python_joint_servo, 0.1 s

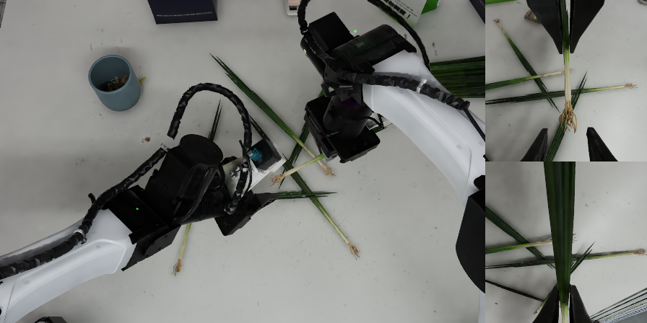R joints 30 118 101 -73 -10 89, 323 -78 99, -11 14 -98, -85 -52 2, 7. L joints -41 83 39 2 14 12, 263 23 99, 37 -66 -65, -86 -51 2, 40. Camera 12 -1 876, 35 7 -93, 4 -100 -6
right.servo_j([0.531, 2.055, 1.759, -1.279, -0.171, 1.561])
right.gripper.move(0.007)
left.servo_j([-0.721, 1.451, 0.689, 0.031, 0.250, 0.208])
left.gripper.move(0.040)

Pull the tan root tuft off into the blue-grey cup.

right.servo_j([0.532, 2.053, 1.775, -1.295, -0.181, 1.583])
right.gripper.move(0.004)
left.servo_j([-0.734, 1.482, 0.742, 0.074, 0.244, 0.195])
